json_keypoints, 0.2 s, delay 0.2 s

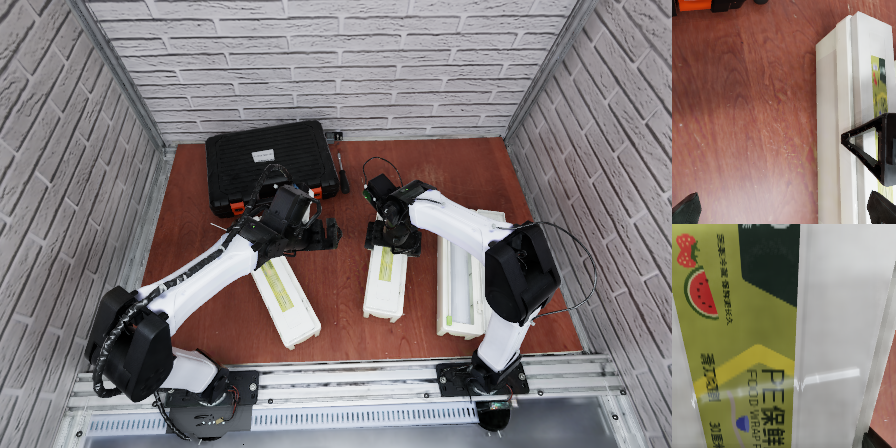R 304 -119 74, 7 -1 -100, -21 -98 0, 88. L 307 59 149, 42 -47 -77, -18 -88 44, 97. Camera -98 44 878, 51 -3 -86, -4 -100 1
{"right": {"points": [295.1, -117.6, 193.5, 315.1, -66.7, 73.9, 292.8, -171.9, 73.7]}, "left": {"points": [256.6, 115.6, 241.5, 296.8, 7.4, 174.5, 317.8, 110.0, 123.1]}}

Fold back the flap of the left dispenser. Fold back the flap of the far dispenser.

{"right": {"points": [294.8, -117.6, 193.4, 311.4, -84.1, 73.8, 296.5, -154.4, 73.7]}, "left": {"points": [253.5, 120.2, 244.7, 295.0, 15.9, 172.4, 308.9, 121.2, 123.2]}}
